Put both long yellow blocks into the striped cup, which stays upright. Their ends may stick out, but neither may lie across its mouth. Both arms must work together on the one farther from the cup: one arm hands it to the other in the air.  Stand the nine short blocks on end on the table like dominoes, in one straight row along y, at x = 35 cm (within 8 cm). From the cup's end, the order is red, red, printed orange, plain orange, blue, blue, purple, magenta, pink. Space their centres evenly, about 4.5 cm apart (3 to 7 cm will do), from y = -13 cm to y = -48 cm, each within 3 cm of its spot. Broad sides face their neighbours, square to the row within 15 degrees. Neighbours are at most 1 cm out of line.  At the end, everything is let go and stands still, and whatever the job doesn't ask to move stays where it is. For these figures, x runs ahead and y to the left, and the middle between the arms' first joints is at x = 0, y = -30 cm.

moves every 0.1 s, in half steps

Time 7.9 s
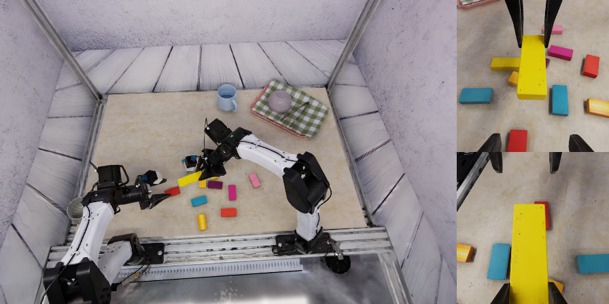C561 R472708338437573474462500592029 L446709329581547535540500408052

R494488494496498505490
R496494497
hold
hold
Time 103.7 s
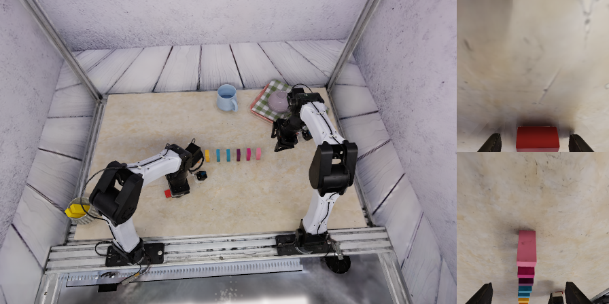C561 R545711375465594497511501401059 L445739336476597491536500407044

L500498500500500500466
L500498500500500500483
L500498500500500500492
L500498500500500500492
L500498500500500500492
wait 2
L500478500
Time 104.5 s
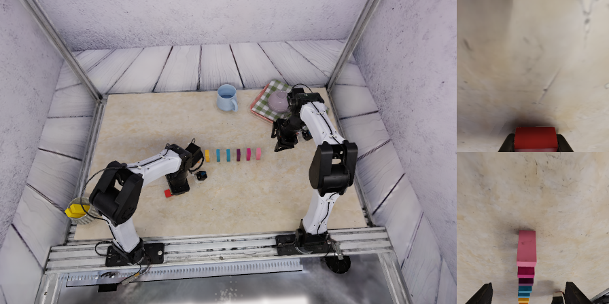C561 R545711375465594497511501401059 L445739336476597491536500407028

L500456500
L500432504507504485490
L503412514516508466490
L503408526521512447490
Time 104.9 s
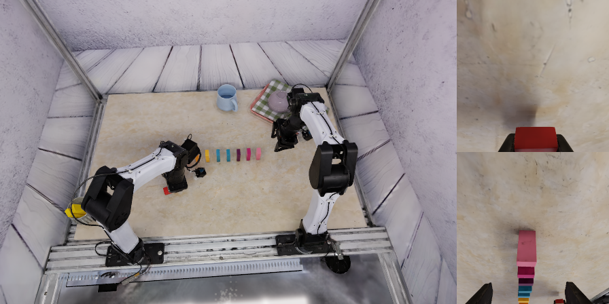C561 R545711375465594497511501401059 L445730337484599496535502406027

L500420534522516436490
L502448542521520429490
L513466552521526427490
L522474565525528420490
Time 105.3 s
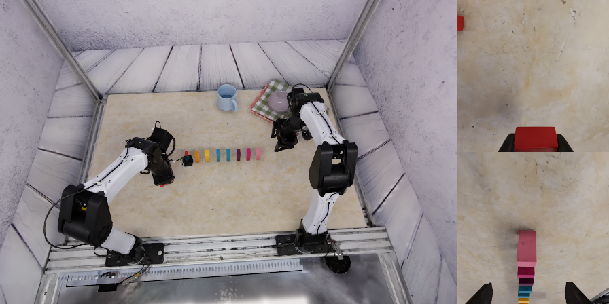C561 R545711375465594497511501401059 L441723343515599504534498406027

L529472573530530417490
L531474577533530414490
L531478577532532412490
L531486577529532411490
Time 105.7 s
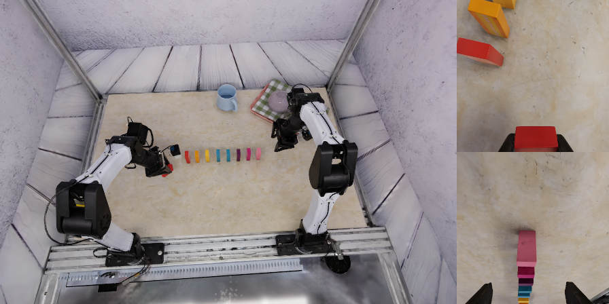C561 R545711375465594497511501401059 L441721352546588510527497404027

L529484578529530411490
L529474578533526414490
L526466577535524415490
L522468565533520423490
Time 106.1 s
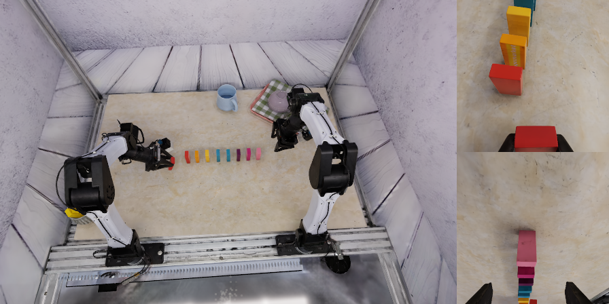C561 R545711375465594497511501401059 L443725362576564507516492402027

L516472555527516428490
L513476536521512438490
L512476526519510446490
L509476516514506458490
